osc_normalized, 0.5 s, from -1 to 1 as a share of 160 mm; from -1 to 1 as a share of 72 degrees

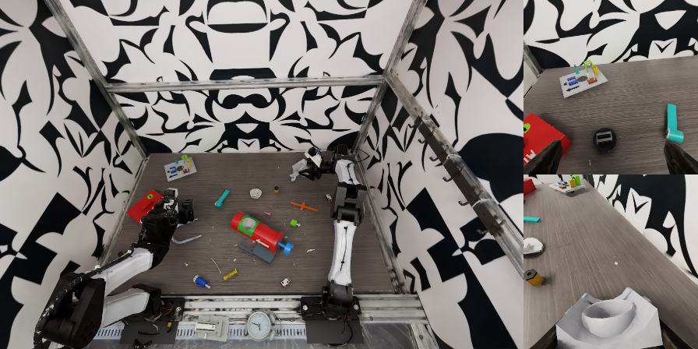R 585 -273 70, 36 84 -41, 92 -39 0, 68. L 354 252 147, 96 -3 -29, -6 -99 -8, 90. Camera -133 -87 921, 62 1 -78, 0 -100 -2

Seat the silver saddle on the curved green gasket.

[0.002, 0.003, 0.005, 0.000, 0.000, 0.000, 0.41, 0.000, 0.000, 0.000, 0.000, 0.000, 0.000, -1.00]
